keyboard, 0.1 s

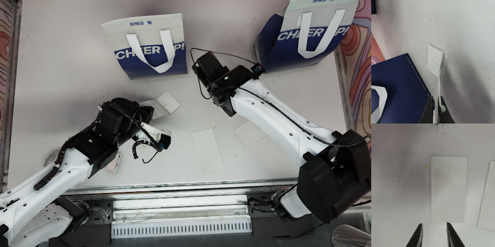R 127 698 202, 22 95 23, 64 4 -77, 31. L -112 698 159, 40 74 55, -43 68 -60, 8. Camera 773, -1 99 17, 100 1 0

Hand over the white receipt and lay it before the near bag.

L> a1 f7 s2 x8
